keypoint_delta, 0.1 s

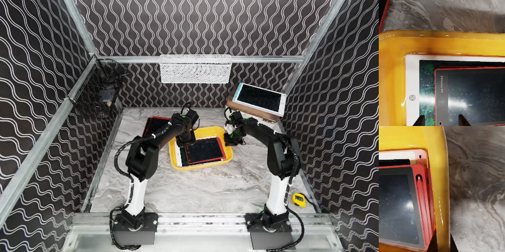R 225 830 518, -22 97 13, 97 20 15, 7. L -15 787 494, 7 99 13, 97 -10 20, 45. Camera 882, 0 78 62, 100 0 0

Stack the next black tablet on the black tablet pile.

R499508500513504502500500500 L498547506508500486499501488
